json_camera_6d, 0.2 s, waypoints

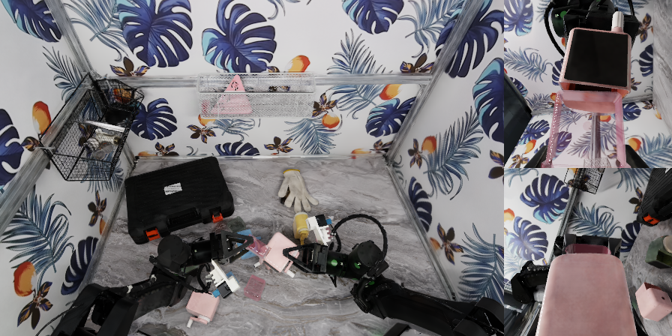R 87 216 675, -98 -19 5, -2 37 93, 54. L -8 191 684, 98 -19 1, 8 45 89, 54. Camera 872, 0 -67 -74
{"right": {"position": [0.087, 0.216, 0.675], "rotation": [0.193, -0.910, 0.366, -0.020, 0.370, 0.929], "gripper": 0.054}, "left": {"position": [-0.008, 0.191, 0.684], "rotation": [0.176, 0.872, -0.456, 0.076, 0.450, 0.890], "gripper": 0.054}}

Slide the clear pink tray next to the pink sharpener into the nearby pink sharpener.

{"right": {"position": [0.087, 0.218, 0.676], "rotation": [0.186, -0.910, 0.371, -0.017, 0.375, 0.927], "gripper": 0.013}, "left": {"position": [-0.006, 0.193, 0.685], "rotation": [0.193, 0.869, -0.456, 0.075, 0.450, 0.890], "gripper": 0.013}}
